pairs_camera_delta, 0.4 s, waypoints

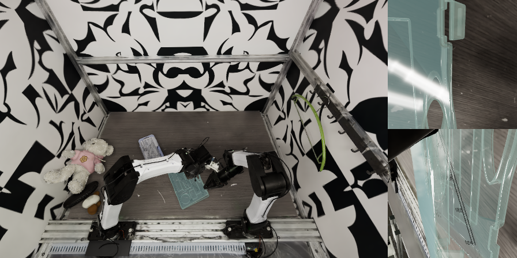R 66 289 838, -76 61 22, 51 34 79, 19. L 17 220 883, 20 37 91, 86 -52 2, 7. Camera 889, 0 -62 -78

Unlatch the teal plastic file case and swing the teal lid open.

R: position x=-2 y=-12 z=+2 rotation rx=+8.1 ry=+14.3 rz=-10.4 grip=-5 | L: position x=-1 y=+2 z=-1 rotation rx=-0.7 ry=-0.1 rz=+0.8 grip=-7
